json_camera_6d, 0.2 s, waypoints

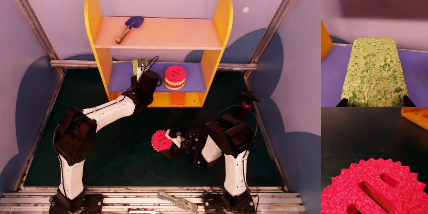R 21 173 909, -88 -7 47, 35 -77 54, 97. L -89 -142 874, -17 -58 79, 98 -10 14, 57. Camera 857, 3 -57 -82
{"right": {"position": [0.021, 0.173, 0.909], "rotation": [-0.322, -0.640, -0.698, 0.347, -0.766, 0.542], "gripper": 0.097}, "left": {"position": [-0.089, -0.142, 0.874], "rotation": [-0.002, -0.805, -0.594, 0.985, -0.105, 0.138], "gripper": 0.057}}

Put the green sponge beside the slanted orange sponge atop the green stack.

{"right": {"position": [0.020, 0.173, 0.910], "rotation": [-0.331, -0.646, -0.688, 0.350, -0.761, 0.547], "gripper": 0.070}, "left": {"position": [-0.083, -0.150, 0.870], "rotation": [-0.009, -0.799, -0.601, 0.989, -0.094, 0.110], "gripper": 0.096}}
